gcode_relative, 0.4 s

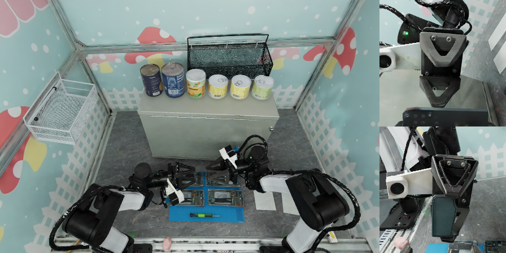R 250 -20 197, -21 98 -1, 95 20 -25, 46. L 245 50 188, 13 -99 3, -28 -7 -96, 57. Camera -91 35 908, 62 3 -78, 2 -100 -3

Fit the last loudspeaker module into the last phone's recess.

T1 G91 G1 X-7.8 Y-25.3 Z-1.5 A-7.6 B0.4 C-9.4 S40.0
T2 G91 G1 X-5.4 Y-13.1 Z-11.7 A11.5 B7.3 C8.0 S52.9
